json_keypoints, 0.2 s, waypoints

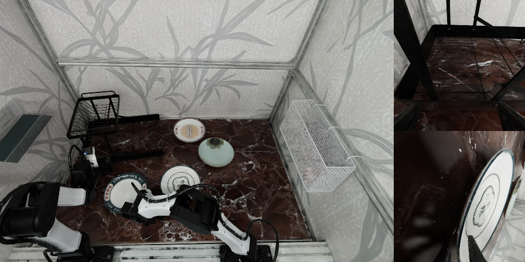R 222 4 20, 64 -38 -67, 58 -33 75, 20. L 385 348 90, 92 15 -37, 18 -98 4, 95. Camera -136 -85 902, 66 -3 -75, -2 -100 3
{"right": {"points": [144.6, 49.1, 99.6, 210.0, 10.2, 4.6, 233.3, -3.1, 34.6]}, "left": {"points": [275.5, 329.8, 134.4, 395.6, 291.3, 92.2, 375.3, 404.2, 87.6]}}

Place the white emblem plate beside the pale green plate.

{"right": {"points": [146.2, 49.0, 99.2, 216.8, 6.0, 11.6, 228.4, -0.7, 26.5]}, "left": {"points": [275.6, 329.8, 134.5, 395.7, 291.4, 92.3, 375.4, 404.3, 87.8]}}
